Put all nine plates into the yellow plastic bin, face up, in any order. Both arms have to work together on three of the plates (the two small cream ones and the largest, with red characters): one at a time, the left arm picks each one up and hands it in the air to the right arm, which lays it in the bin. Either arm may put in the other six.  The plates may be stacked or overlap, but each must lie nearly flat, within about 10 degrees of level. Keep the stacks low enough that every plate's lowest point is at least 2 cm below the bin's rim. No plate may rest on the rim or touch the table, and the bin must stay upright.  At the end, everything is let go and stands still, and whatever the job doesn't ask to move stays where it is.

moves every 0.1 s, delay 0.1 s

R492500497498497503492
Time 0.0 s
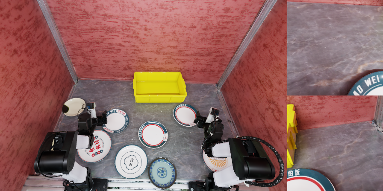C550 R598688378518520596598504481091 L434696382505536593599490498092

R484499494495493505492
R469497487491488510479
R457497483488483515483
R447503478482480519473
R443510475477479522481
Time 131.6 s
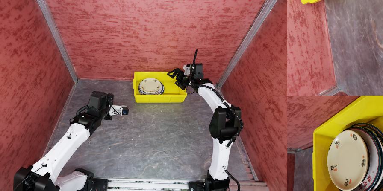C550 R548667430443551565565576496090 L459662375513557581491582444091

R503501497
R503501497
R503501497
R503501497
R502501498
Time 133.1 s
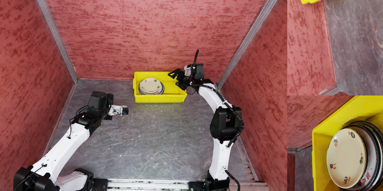C550 R549667429443552564564577494090 L459662375513557581491582444091

hold
hold
hold
hold
hold
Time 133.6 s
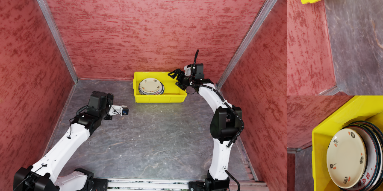C550 R549667429443552564564577494090 L459662375513557581491582444091

hold
hold
hold
hold
hold
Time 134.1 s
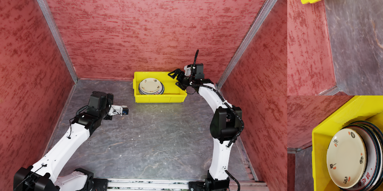C550 R549667429443552564564577494090 L459662375513557581491582444091

done
